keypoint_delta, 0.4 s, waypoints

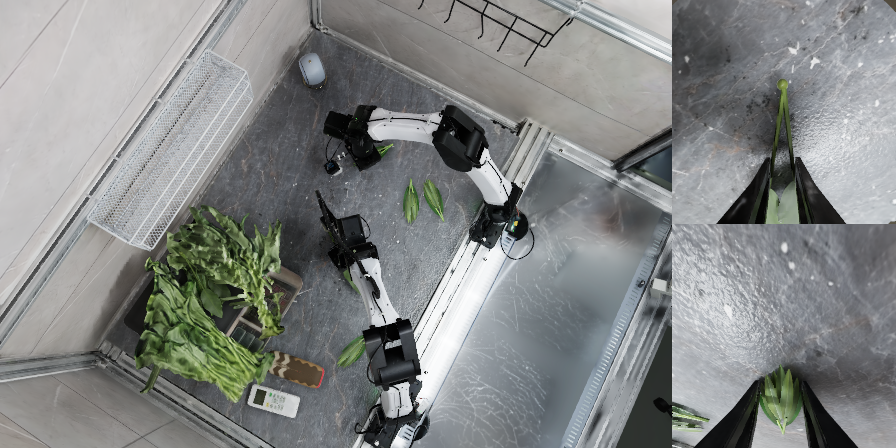R 79 1297 478, 6 100 -2, -48 5 87, 43. L 20 1279 207, -18 96 19, 81 4 58, 26. Camera 1312, 0 98 22, 100 0 0

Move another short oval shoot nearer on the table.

R490455478496502514485497496 L437346472475484532478481544
